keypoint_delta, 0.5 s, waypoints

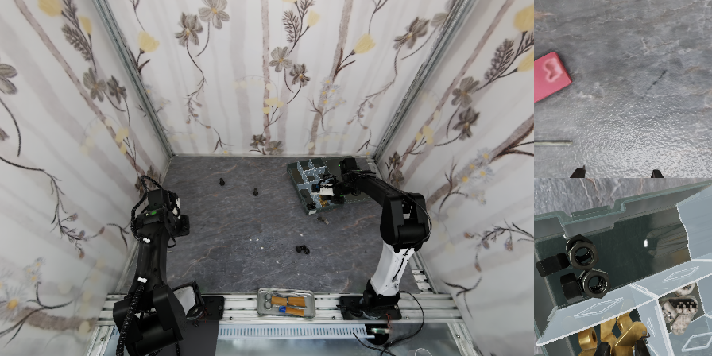R 273 812 559, -38 89 26, 2 -27 96, 13. L -308 747 366, -6 93 37, 98 -1 17, 40. Camera 884, 1 77 63, 100 -2 0

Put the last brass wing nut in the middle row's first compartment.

R499527513502505474502504499 L500500501504500500495501498
